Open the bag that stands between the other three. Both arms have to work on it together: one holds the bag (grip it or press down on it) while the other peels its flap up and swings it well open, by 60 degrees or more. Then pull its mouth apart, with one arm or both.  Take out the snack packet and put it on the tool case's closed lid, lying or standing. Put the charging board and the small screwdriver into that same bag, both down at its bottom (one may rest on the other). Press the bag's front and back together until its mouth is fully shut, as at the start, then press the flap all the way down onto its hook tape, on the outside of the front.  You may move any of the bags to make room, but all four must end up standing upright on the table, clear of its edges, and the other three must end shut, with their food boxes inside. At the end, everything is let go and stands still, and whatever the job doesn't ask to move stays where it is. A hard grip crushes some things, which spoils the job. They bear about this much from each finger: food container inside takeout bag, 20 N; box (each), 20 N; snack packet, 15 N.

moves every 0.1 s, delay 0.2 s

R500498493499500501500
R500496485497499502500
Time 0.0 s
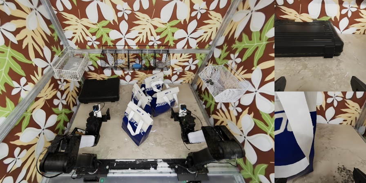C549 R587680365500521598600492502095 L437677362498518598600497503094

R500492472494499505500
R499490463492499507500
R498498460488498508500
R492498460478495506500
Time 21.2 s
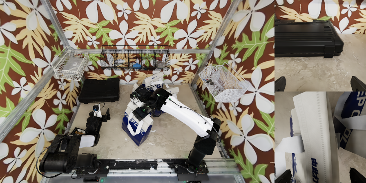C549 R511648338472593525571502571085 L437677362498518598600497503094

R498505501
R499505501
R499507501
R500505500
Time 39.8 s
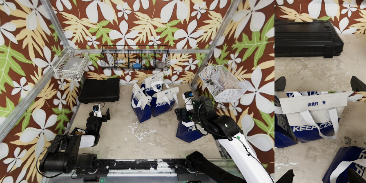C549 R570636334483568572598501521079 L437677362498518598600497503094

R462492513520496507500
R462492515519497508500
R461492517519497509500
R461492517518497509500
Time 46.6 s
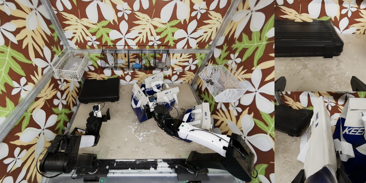C549 R522652356456533583588500547047 L437677362498518598600497503094

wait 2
R500499500 L497495497499501497500
R499497500500500501500 L493489494498501495500
R498494499499500503500 L487479488497502489500
R497491499498500504500 L484473484494504485500
R497490499498500505500 L487480484491506484500
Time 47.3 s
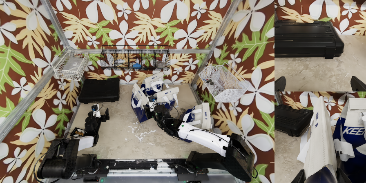C549 R522652356456533583588500547047 L435674360497517598600495504094

R492487497497502507500 L492485483487509480500
R487486494497505509500 L496492481483511477500
R487486494497505509500 L499499483484510479500
R482488492498507508500 L505494483486511477494
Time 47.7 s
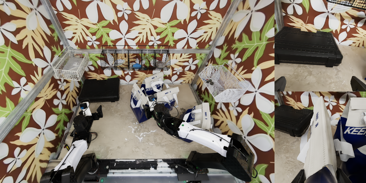C549 R520651356455534582588503547047 L427661356500516599598482503094

R480489491498510507500 L508494484485512474494
R472490487499511506500 L508488485486511471489
R468491485500511505500 L511482486488510470492
R482492491501511504500 L514490489490509477500
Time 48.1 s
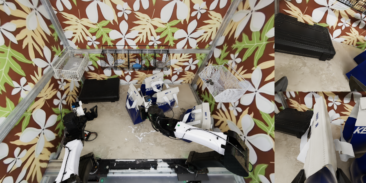C549 R512649352454535582589509545047 L424656352509526596592462501088

R484493492501512503500 L514492489489509476493
R482492491501513503500 L511490489489509475494
R484491492501511503500 L508489491491507479500
R480492489501510503500 L509486490492507478492
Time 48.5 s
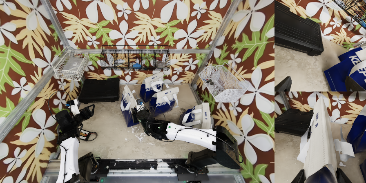C549 R501649347458534584591510541047 L425651349522530593582443500077

R480494488501512503500 L511484489491508476494
R485494491501511502500 L508486491493506480500
R482496488501511502500 L510485491492507479492
R483496489501512501500 L512485490491508476494
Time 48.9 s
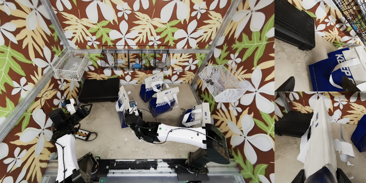C549 R491648343462533586592512537047 L425647347531531590569428501069

R478495488501512501500 L515483492490509473490
R477497486501510500500 L519484493489509472494
R484499488501510498500 L526489495487513474500
R488500491502510497500 L529491497486515477500
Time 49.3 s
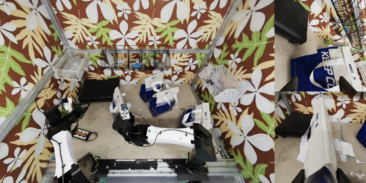C549 R480647338466533588594513532047 L427642346541530586553416504059

R489500492502510497500 L534494501485517479500
R489500491503509497500 L538498501485518480500
R490501492503509495500 L540499502485517481500
R493501493503508494500 L536499502486516482500
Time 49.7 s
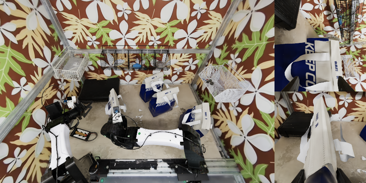C549 R472648335470533589595512528047 L434640347558531575537407510057

R499500496503507495500 L527497500489511485500
R501501497503506493500 L515495498493507490500
R500502497504506491500 L508493496496504493500
R498502497504505491500 L505493497498503495500
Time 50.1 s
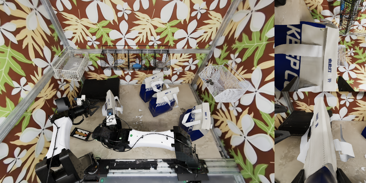C549 R466649333473534590596510526047 L443642349572531563526405518057

R500504496504504491500 L505494497498503495500
R504504497504504492500 L505494497499502496500
R505502498504505493500 L505494497499502496500
R506504499503504494500 L504495497499502497500
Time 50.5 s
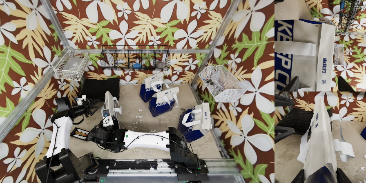C549 R463650332475534591597505525047 L444642349573530561524405519057

R507506499503504495500 L503496498
R508507499502504495500 L501497499
R508510499502504495500
R508512499501504495500
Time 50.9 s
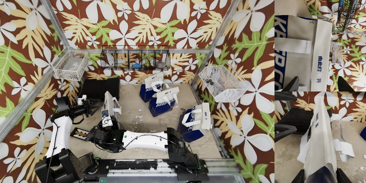C549 R462651332476534591597503524047 L445640349575529560521404519057

R508513499501504495500
R508513499501503494500
R507513499501503494500
R507512499501503494500
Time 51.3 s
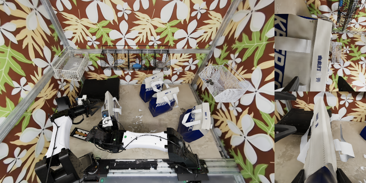C549 R462651332476534591597504524047 L445640348575528560521404520057

R508512499501503494500
R508512499501503494500
R508512499501503494500
R507512499501502494500
R507511500501502494500
R507509502501502494500
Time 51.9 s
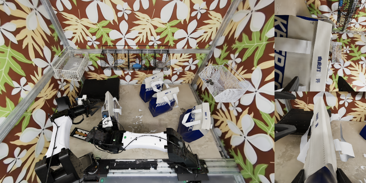C549 R462651331477534591597504523047 L445640348575528560521404519057

R506508502500501495500
R504507501500500495500
R503507501500500495500
R503507500500499495500
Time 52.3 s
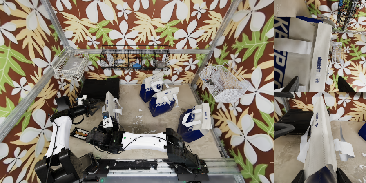C549 R463652331479533592598504521047 L445640348575528560521404519057

R503507500500499495500
R502507499499499495500
R501507498498498494500
R501507498498498494500
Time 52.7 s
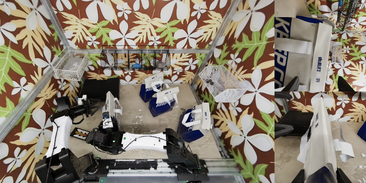C549 R463652331480531593598504520047 L445640348575528560521404519057

R501507499498498494500
R501507499498498494500 L506502501
R501507499498498494500 L511502502
R501507498498498495500 L520504504500501500500
R501507498498498495500 L525506504
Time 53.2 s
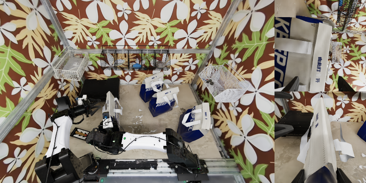C549 R463652331480531593598504520047 L446640349576528559521404519057

R501507498498498495500 L522504505
R501507499498498495500 L516500506500497500500
R501507499498498495500 L508495507501496500500
R501507498498498495500 L505493505500496500500
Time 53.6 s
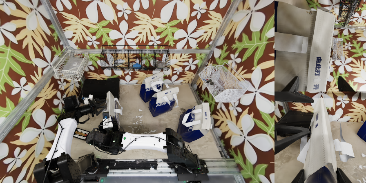C549 R463652331480531593598504520047 L454641349578529556522404518057

R500507498498497495500 L503491503500497500500
R499507498498497495500 L502488501
R499507498498497495500 L502484501
R499507498498497495500 L501482500
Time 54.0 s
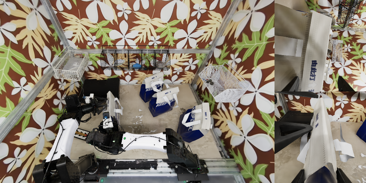C549 R464652331480531593598504519047 L455640351577529557522404519057

R499507498498497495500 L502479499
R499506498498497496500 L503473499
R497505498498497498500 L507469500
R496505498498497499500 L510472499
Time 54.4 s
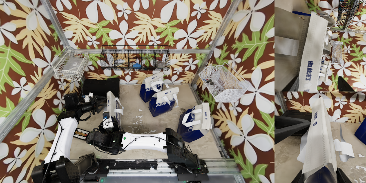C549 R464652331482531593598501519047 L455636351575530558522405521057

R496505498498498499500 L516482499
R496505498497498500500 L520488501497499499500
R497505499497498500500 L513490501498497499500
R497505499498498500500 L502486502500496499500
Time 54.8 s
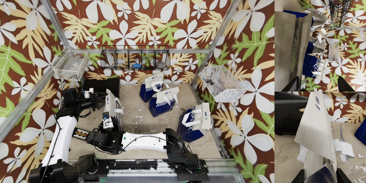C549 R464652331481532593598500520047 L459628351577529557523404517057

R497505499 L483480501501496500500
R497505498 L473478498502496500500
R497505498 L473483496
R497505498498498500523 L487496494
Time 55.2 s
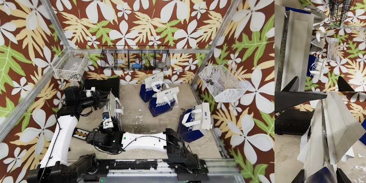C549 R464652331481532593598500520047 L460624352577529558522404519057

R497505499498498500523 L498503494497503499500
R495502499498499503515 L501503495498503499500
R492489501500500510500 L501501497
R492479502501501513500 L500499498
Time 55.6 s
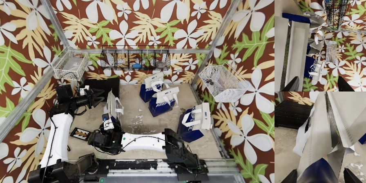C549 R466658331483536592597489522068 L455621351575529559522404519057

R493477502502501513500 L500499499
R495478494503501512500
R497479487503501511500
R501481486503502509500
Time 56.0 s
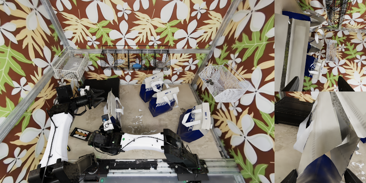C549 R465659330482537591597491523069 L455622351576529558522404519057

R504482483504502507500
R506482484504502506500
R508483487504502504500
R510484489504503503500
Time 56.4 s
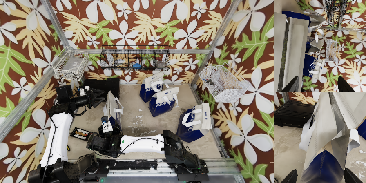C549 R463658327479536591597496524069 L455621350576529558522404519057

R510484490504503503500
R510485489504503503500
R509485490504502503500
R509485493504502503500
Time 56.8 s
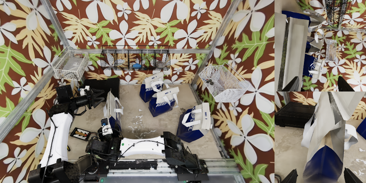C549 R463657324479534592597497523069 L455621350576529558522404519057

R509485496503502502500
R508484497503502503494
R507484498503502503494
R507484498503502503488
